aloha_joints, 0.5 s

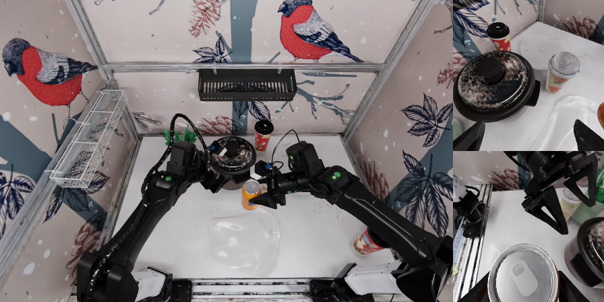R joints 37 80 78 -43 -37 -30, 233 0 300, 8 84 -54, 99 -10 -1, 62. L joints -18 75 65 -27 29 19, 335 105 273, 51 -67 -53, -79 -61 0, 89. Camera -105 87 908, 63 0 -77, 0 -100 0
[-0.321, 1.301, 1.133, -0.471, 0.501, 0.333, 0.99, 0.644, 1.393, 1.359, -0.743, -0.653, -0.530, 0.69]

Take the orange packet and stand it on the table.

[-0.408, 0.935, 0.792, -0.333, 0.760, 0.337, 1.00, 0.644, 1.393, 1.359, -0.743, -0.653, -0.530, 0.24]
